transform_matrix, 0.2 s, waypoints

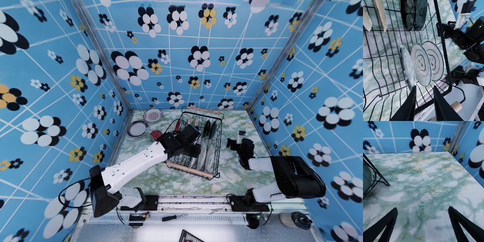R 375 -323 64, 87 -13 -47, -13 -99 2, 93. L 216 -11 224, 24 -52 -82, -44 -81 38, 32. Camera -47 67 798, 64 1 -77, 1 -100 0
right matrix: 0.472 -0.134 0.871 0.375 -0.050 -0.991 -0.125 -0.323 0.880 0.016 -0.474 0.064; gripper: 0.093
left matrix: 0.865 -0.440 0.241 0.216 -0.269 -0.813 -0.517 -0.011 0.424 0.382 -0.821 0.224; gripper: 0.032

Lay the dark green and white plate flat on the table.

right matrix: 0.471 -0.134 0.872 0.375 -0.050 -0.991 -0.125 -0.323 0.881 0.016 -0.473 0.064
left matrix: 0.894 -0.401 0.202 0.210 -0.293 -0.862 -0.414 0.002 0.340 0.310 -0.888 0.194
